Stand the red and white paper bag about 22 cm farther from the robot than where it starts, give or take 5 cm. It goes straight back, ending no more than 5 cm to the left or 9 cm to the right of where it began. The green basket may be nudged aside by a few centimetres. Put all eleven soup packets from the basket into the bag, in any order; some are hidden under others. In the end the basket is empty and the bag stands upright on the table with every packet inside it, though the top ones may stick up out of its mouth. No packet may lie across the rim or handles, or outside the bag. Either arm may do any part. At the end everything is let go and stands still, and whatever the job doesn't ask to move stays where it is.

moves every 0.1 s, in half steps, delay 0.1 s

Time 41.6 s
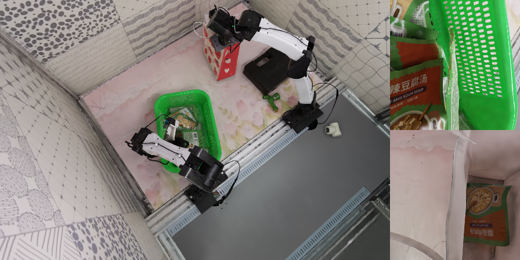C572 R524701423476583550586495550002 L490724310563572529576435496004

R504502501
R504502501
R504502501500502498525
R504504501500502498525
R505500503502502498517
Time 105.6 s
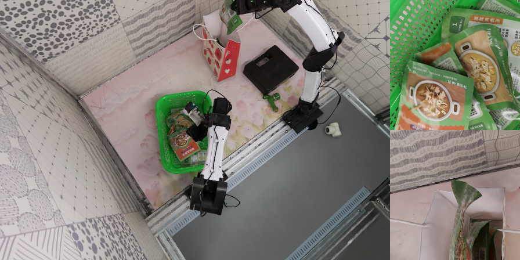C572 R536671440446568550582530548003 L499723328447582522564521574059

R498454498506502520498 L487494505503500515500
R498454498506500518498 L489496502500500510500
R503460497505500513498 L492498500499500506500
R503470497504500509498 L496498499
R502482498
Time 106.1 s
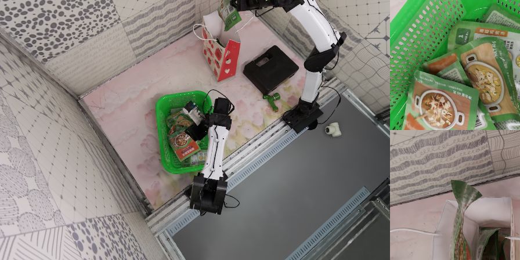C572 R535666440442563552581535547003 L498722329442578523562524575059

R500492498
R500496498
hold
hold
hold
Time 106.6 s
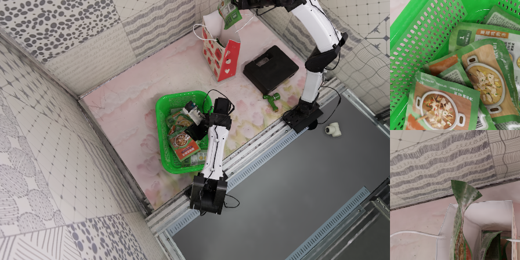C572 R535664440441561552580537548003 L498722329441577523561524575059

hold
R499534504491498494498 L497532505496498501500
R498564510482498490498 L493562513493498505500
R494598509473498484498 L488586518489496506500
R490620508465498482498 L485590523491496506500
R481636502463498480498 L479566524499496504500
R475650503461498480498 L475546523505498503500
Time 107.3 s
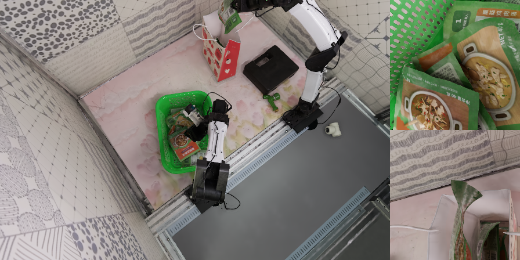C572 R535672440442567546581539545003 L497735330439578515560533573059

R468650506461498480498 L472528519507498504500
R463638509463498480498 L472524519507500504500
R463618511467500483498 L472524515
R468604507467500483498 L473524513
R484574501474500486498 L481516512
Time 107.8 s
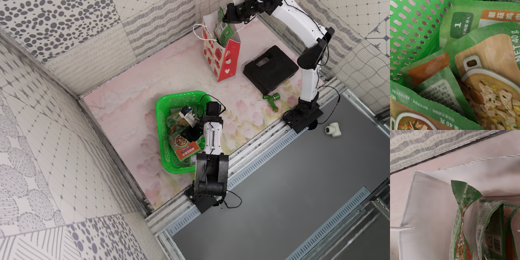C572 R530692441448579532584539538003 L492742332438577515559532574059

R497554495480500488498 L490508510
R506544491486500489498 L496502507
R505538495488500489498 L497502503
R505540497490500490498 L498502502
R505538497490500490498 L496504499
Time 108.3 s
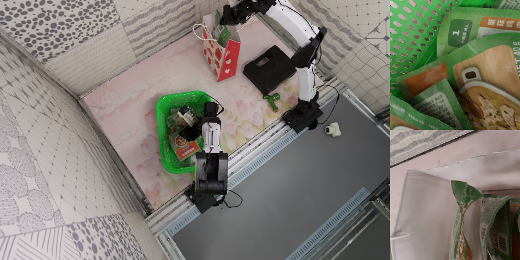C572 R528695441449582528584540536003 L490743333438577517559532574059

R502538498492500490498 L496504499
R500534500493500492498
R500522500495500495498
R502508500
hold
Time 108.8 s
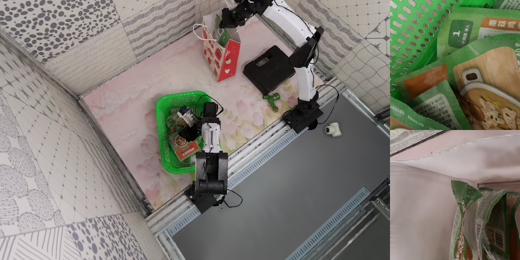C572 R528700441453585524586538534003 L490744333438577517559532574059

hold
hold
hold
R498498500502500500528 L503500503500500500460
R498498500502500500528 L507502508500500500460
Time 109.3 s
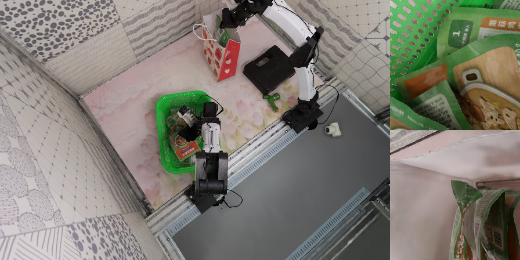C572 R529700441453585524586538534007 L490744333438577517559532574050

R513464488505498503520 L510504510500500500460
R527430477509496506500 L511502515500500500479
R527418442521478498500 L517496508497490503484
R523404409535458491500 L524494501493482505487
R518402385546444485500 L524486491489474512489
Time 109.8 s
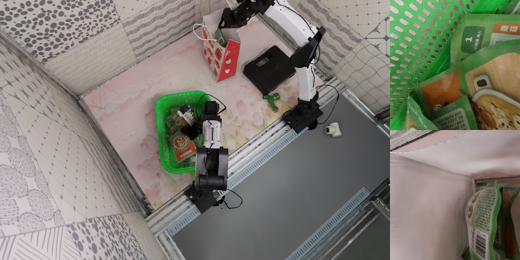C572 R530697438453585524585537538030 L488742332430570511555543572011

R512418374550436478500 L525480481490466516491
R515440382551436472500 L522470474498468510494
R518452395554438468500 L520464465505472503500
R522468435540456474500 L522436474517478497500
R525472470528474483500 L526410485521484496500
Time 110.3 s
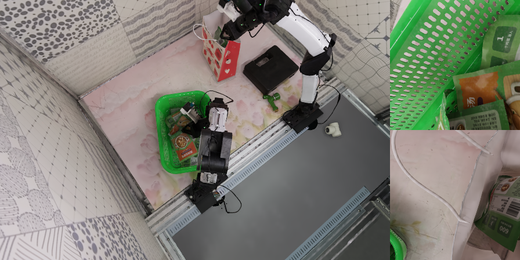C572 R529684415451583526564514575030 L490737330420560496539557572002

R527474498518490494500 L528384496525490497500
R523476507515498497500 L525370497522494501499
R522478505511500498500 L521372490516496503499
R520478502508500500500 L517372485511496506499
R516480499506500501500 L508408479505496507499
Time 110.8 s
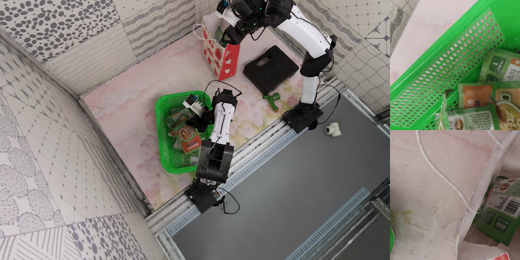C572 R530683413453584528558505581030 L495717334421561504536542583002

R510482500 L501440476499498506499
R506490499 L496468472494498507499
L496476479495500505499
R498506502 L499476485
R496506501 L499478487
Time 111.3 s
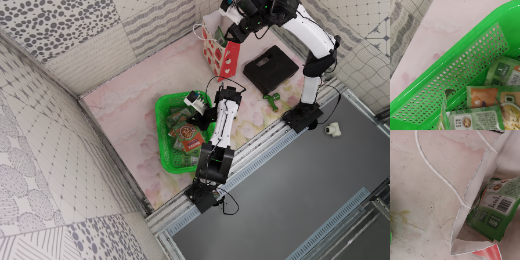C572 R532680413452582531558503581030 L496711333420560503534542584002

R496506499 L500478490
R496506499 L499484494
R498506502 L499490496
R498506500 L499496496
R496506499
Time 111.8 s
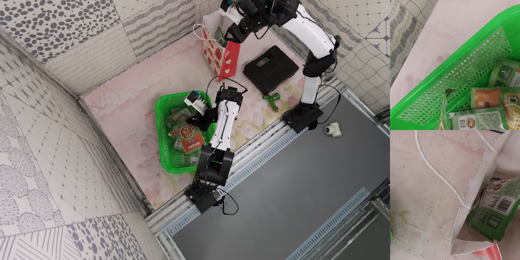C572 R532680413452582531558503581030 L496708332419559503534542584002

R496504499
hold
hold
R512478502482500519510 L508480518509504475499
R528456504463502537510 L518458541521506451499
R541438499450504555506 L527442557531510429499
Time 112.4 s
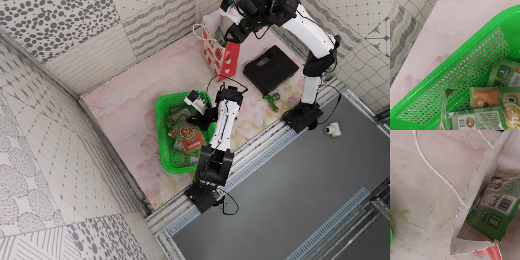C572 R533681414452583528559507581037 L496706333421561505536539585002

R543414482445504568500 L533446566536512418499
R531408462443498576500 L543458577535518413499
R516414452441496577500 L553464589535524411499
R509428449439494577500 L559460598538526408499
R508434451439494577500 L564454604542528409499
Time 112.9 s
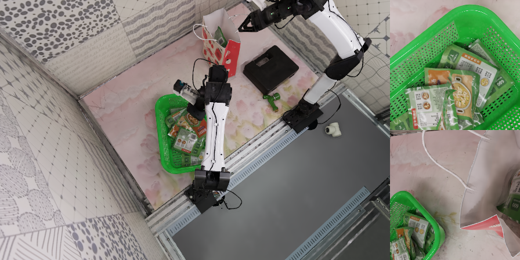C572 R544672413427568508555552565040 L497690339456587522546501589002

R507436446441496577500 L567450610544528407499
R510430443442496580500 L571444611547530406499
R509428437444496580500 L568436613550528406499
R513428437446498583500 L569428611553528405499
R514434433448500581500 L565420608556528408499
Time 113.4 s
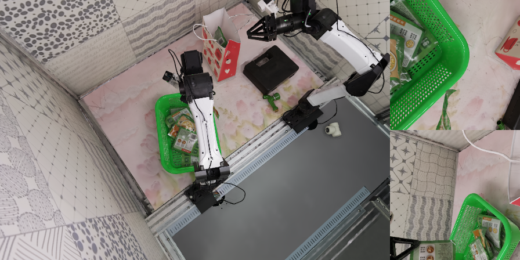C572 R548671403406534493530590532040 L502679350505591541540460583002

R515436432448500581500 L563410609561526407499
R515436428448502583500 L558400611563524407499
R517438422448504583500 L552390611565522407499
R521448419447508585500 L549382608567522408499
R527454420445512584500 L543378605569522408499
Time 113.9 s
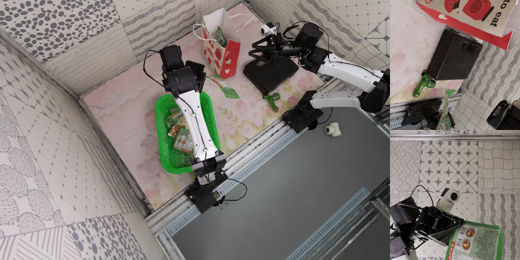C572 R550673387401493491493600495040 L508669363550565557513429569002

R526446454461514567500 L534392589562520419499
R526436495475516550500 L526392569559518435499
R526428524490518537500 L520382549560518447499
R519450516497512524500 L519374537563518454499
R512470509499506514500 L516390522555518471499
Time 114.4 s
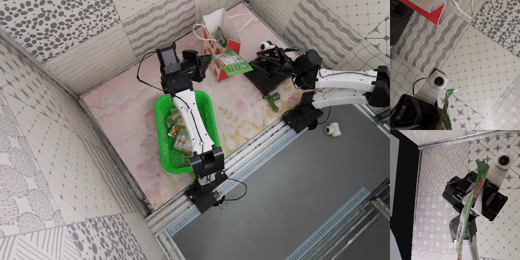C572 R551669378406465499466591476040 L512663376570527566477421557002

R509480504500504510500 L512410511546516483499
R506486501501502506500 L510426500540516494499
R502492498 L512438490537516500499
L513450488532516503499
L511458486530514504499
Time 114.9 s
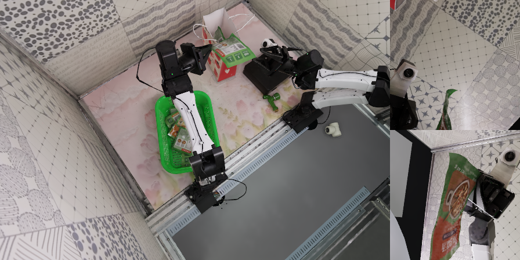C572 R552666379408460502461589477040 L512657380572512568467419549002

L511460486529514506499
L511464488527512506499
L506468493525510507499
L503474497521506507499
L498480500517502506499
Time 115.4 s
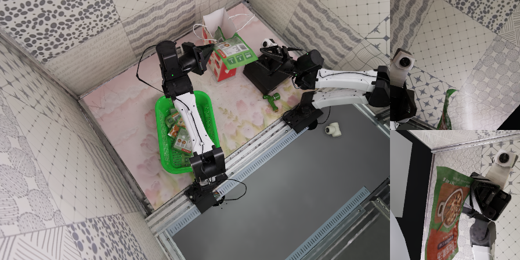C572 R552666379408460502461589477040 L513654378576507564469416546002

L497484503513500505499
L497490503509498504499
L497496503
L497500503
L497502503
